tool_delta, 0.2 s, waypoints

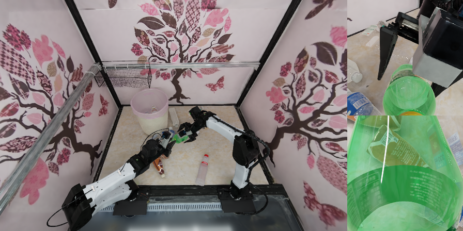R 53 737 435, -66 75 -11, -50 -32 81, 80. L -12 673 366, 66 30 69, 73 0 -69, 22. Camera 897, -1 77 64, 100 1 0

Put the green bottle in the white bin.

R500491465497498505501 L503500490500500500490
